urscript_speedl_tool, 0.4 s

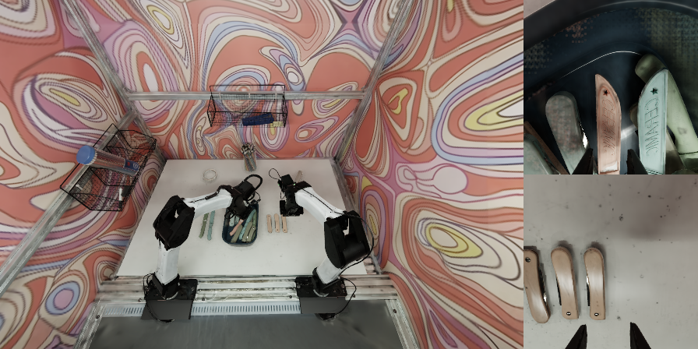R 125 800 416, 0 99 14, 100 0 1, 31. L -100 860 441, 10 98 15, 86 -1 -50, 24. Camera 896, -1 77 64, 100 1 0

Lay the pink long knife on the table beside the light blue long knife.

speedl(in_tool([-0.004, 0.002, -0.003, 0.00, -0.01, -0.01]), a=5) # right
rq_move(172) # right
speedl(in_tool([-0.001, 0.001, 0.026, 0.00, 0.00, 0.00]), a=5) # left
rq_move(192) # left
